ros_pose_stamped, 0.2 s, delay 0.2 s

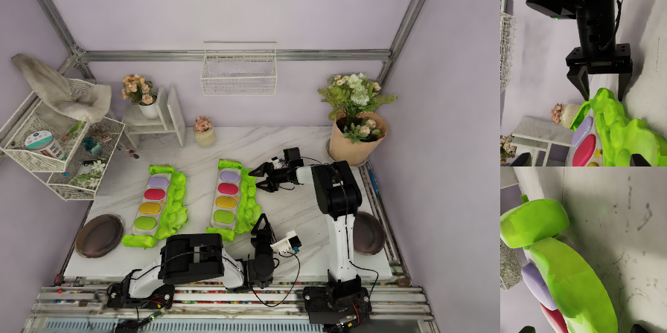R 427 -48 37, 11 90 -41, -28 -37 -89, 60. L 216 -86 97, 100 -7 -2, -4 -27 -96, 61. Camera -139 -46 894, 59 2 -81, 2 -100 -1
right_pose: {position: {x: 0.4269, y: -0.0485, z: 0.0367}, orientation: {x: -0.827, y: 0.148, z: 0.032, w: 0.541}}
right_gripper: {position: 0.0604}
left_pose: {position: {x: 0.2156, y: -0.0856, z: 0.0970}, orientation: {x: -0.555, y: 0.451, z: -0.572, w: 0.401}}
left_gripper: {position: 0.0606}

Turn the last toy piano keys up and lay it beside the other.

right_pose: {position: {x: 0.4287, y: -0.0966, z: 0.0569}, orientation: {x: -0.831, y: 0.125, z: 0.000, w: 0.543}}
right_gripper: {position: 0.0620}
left_pose: {position: {x: 0.2156, y: -0.0856, z: 0.0970}, orientation: {x: -0.555, y: 0.452, z: -0.572, w: 0.402}}
left_gripper: {position: 0.0618}
